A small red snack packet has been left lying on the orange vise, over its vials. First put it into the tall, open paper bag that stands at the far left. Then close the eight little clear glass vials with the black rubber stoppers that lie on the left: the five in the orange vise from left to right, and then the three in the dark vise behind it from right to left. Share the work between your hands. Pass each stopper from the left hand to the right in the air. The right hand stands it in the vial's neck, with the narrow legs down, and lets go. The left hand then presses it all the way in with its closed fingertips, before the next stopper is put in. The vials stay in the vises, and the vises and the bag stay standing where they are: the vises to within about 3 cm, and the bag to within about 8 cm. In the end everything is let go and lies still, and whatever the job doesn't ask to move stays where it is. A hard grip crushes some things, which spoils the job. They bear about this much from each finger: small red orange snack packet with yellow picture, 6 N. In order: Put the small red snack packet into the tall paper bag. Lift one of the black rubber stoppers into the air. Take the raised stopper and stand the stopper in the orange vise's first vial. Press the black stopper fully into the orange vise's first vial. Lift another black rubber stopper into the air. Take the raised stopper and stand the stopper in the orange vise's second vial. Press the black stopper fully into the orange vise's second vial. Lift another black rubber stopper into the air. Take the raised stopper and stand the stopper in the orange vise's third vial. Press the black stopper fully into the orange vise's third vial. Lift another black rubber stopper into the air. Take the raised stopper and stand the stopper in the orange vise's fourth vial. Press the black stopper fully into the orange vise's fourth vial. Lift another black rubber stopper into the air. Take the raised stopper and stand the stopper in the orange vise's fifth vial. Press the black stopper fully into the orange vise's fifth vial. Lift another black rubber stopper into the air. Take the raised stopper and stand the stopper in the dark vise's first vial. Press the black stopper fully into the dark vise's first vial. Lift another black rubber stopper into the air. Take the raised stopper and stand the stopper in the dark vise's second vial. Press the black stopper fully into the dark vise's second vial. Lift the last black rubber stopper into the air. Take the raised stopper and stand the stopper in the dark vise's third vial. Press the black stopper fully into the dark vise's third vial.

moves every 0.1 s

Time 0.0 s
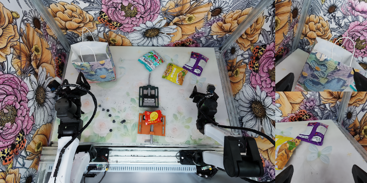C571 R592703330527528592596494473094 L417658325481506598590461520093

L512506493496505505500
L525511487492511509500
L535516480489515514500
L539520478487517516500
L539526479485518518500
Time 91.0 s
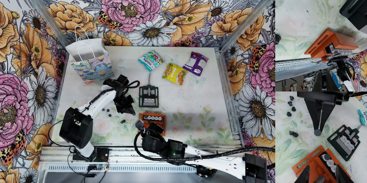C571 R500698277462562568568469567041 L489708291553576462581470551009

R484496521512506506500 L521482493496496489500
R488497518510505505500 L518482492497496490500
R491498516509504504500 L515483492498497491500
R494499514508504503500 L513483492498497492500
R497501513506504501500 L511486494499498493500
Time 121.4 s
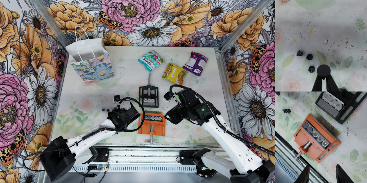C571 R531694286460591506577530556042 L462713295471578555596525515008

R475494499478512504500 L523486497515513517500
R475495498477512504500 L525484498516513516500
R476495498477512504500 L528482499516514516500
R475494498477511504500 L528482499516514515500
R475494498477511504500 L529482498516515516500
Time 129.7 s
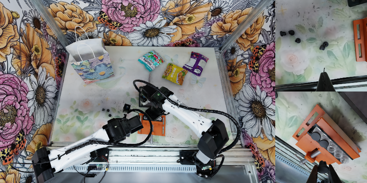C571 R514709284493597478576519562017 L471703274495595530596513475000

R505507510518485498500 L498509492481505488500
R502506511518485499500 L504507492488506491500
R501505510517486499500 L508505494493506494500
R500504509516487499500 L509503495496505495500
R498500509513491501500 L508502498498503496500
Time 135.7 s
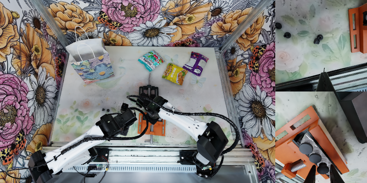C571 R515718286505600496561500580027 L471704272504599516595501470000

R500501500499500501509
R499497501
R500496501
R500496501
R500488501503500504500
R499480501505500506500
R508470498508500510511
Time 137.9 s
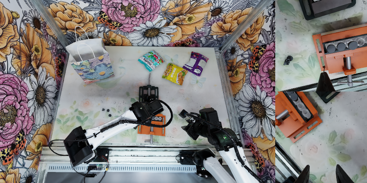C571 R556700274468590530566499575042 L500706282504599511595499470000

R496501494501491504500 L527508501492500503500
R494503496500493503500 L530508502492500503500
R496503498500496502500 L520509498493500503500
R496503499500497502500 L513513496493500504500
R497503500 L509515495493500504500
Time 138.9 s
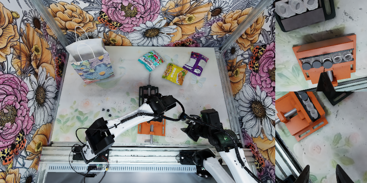C571 R554701272463589527560501580042 L515710286503600506595499470000

L506513496494500503500
L505514495494500503500
L502512494495500503500
L500510493495501503500
L500508493495501503500
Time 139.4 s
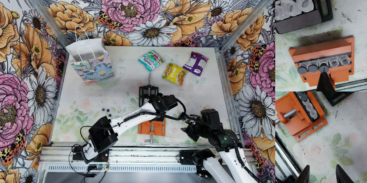C571 R554701273463589527560500580042 L516712287503600505595498470000

L500508494495501503500
L499509494496500503500
L498510493495501503500
L497508494496500503500
L498505496497500502500
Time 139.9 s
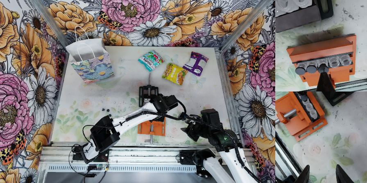C571 R554701273463589527560500580042 L516713286501600501595500470000

L499502498
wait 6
L500502500
L500504500
L500505500500500501500
L500506500
L500507500
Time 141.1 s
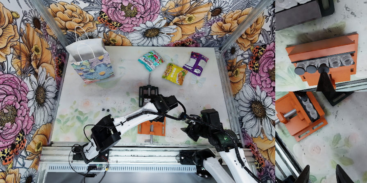C571 R554701273463589527560500580042 L516714285500600500595500470000

L500507501499500501500
L500508501
L501509501499500502500
L501515501
L501518501
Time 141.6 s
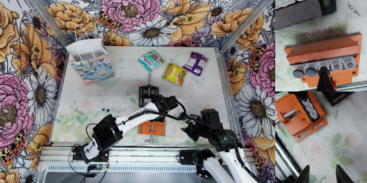C571 R554701273463589527560500580042 L516716285498600499595501470000

L501523501
L500523501
L499526501
L499528500
L499528500
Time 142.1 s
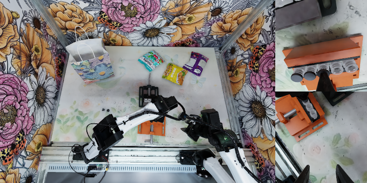C571 R554701273463589527560500580042 L516718285499600499595501470000

L498530500
L498532500
L498535500
L498535500
L498535500
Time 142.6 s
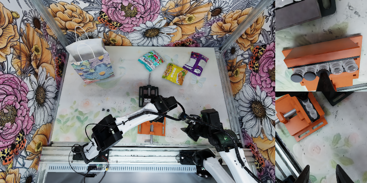C571 R554701273463589527560500580042 L516718285500600500595500470000

L498535500
L498535500499500503500
L498535500499500503500
L498535500499500503500
L498535500499500503500
L498535500499500503500
L498535500499500503500
L498511500499500503500
L498487500499500503500
L490481501500492503500
L482476503502484501500
L466483504503477501500
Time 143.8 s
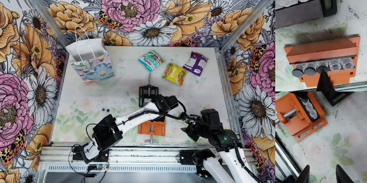C571 R554701273463589527560500580042 L516715285498600499597501476000

L455485506505474501500
L449487512507471500500
L453489516509471498500
L456492517509471497528
L457494516510471497528
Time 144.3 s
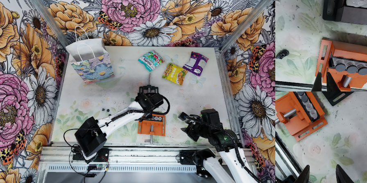C571 R554701273463589527560500580042 L497713287496600501599504510018

L457494516510471498518
L456494516510471498500
L456494516510472498500
L455495515510472498500
L454496515510472499500
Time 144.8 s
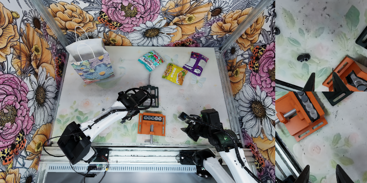C571 R554701273463589527560500580042 L479713291495600506589502545027

L454496514509472499500
L454497514509472500500
L453497513509472500500
L453497512509473500500
L452497511509473500500
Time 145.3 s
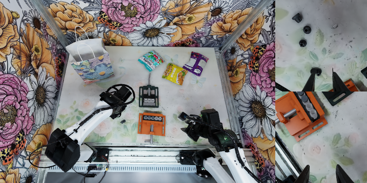C571 R554701273463589527560500580042 L462713295492599510568498574027

L452497512509473501500
L452498511509473501500
L455504510508473501500
L460509508508475502500
L471509506507482502500
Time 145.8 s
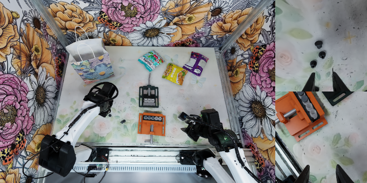C571 R554701273463589527560500580042 L445714299488599511539494592027

L483512505507485502500
L490513505507487501500
L492515504507487501500
L493514503506488502500
L493513504505490502500
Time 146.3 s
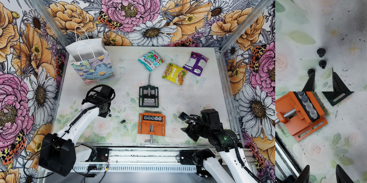C571 R554701273463589527560500580042 L443719300487598514526490596027

L494512503504491502500
L494510502503493502500
L494510501501496503500
L494510500500497503500
L494512499498498504500
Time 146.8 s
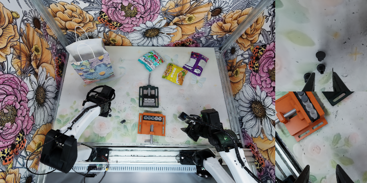C571 R554701273463589527560500580042 L443723301486598513520490597027

L494509499499499504500
L494506499500499503500
L494502501502499503500
L494501501502499502500
L495501500502499502500
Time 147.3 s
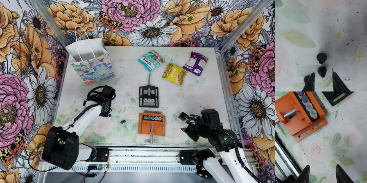C571 R554701273463589527560500580042 L443724301485598512520491598027

L495501500
L495501499
L496500499
L497499500
L498498500
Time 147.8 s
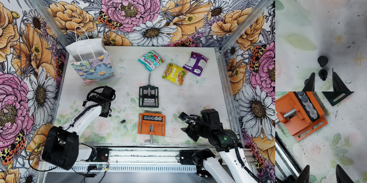C571 R554701273463589527560500580042 L442725300483598512520491598027

L499498501
L500498500
hold
hold
hold
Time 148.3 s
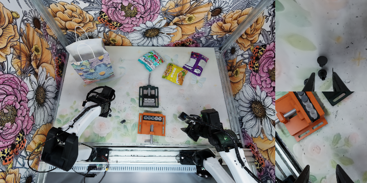C571 R554701273463589527560500580042 L442724300483598513519490598027

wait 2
L499506500497500501500
L499510500495500502500
L499512500494500502500
L499513501494500502500
L500510503495500502500
L501509504496500502500
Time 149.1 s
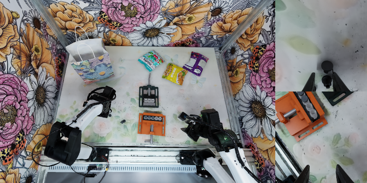C571 R554701273463589527560500580042 L441728299481598507519497598027

L501507505497500501500
L501507504497500501500
L501508505497500501500
L501506505497500501500
L501505505
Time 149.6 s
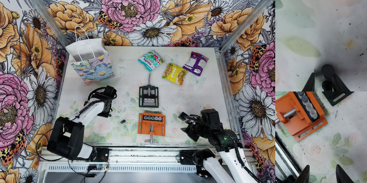C571 R554701273463589527560500580042 L441731299480598503519500598027

L502502504
L501501504
L501502504
L501502504
L501502502
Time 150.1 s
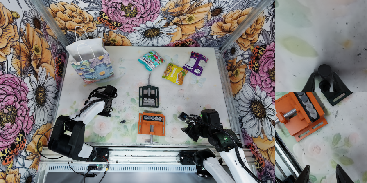C571 R554701273463589527560500580042 L441731300479598503519501598027

hold
hold
hold
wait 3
L500500499500500500480
L500500499500500500480
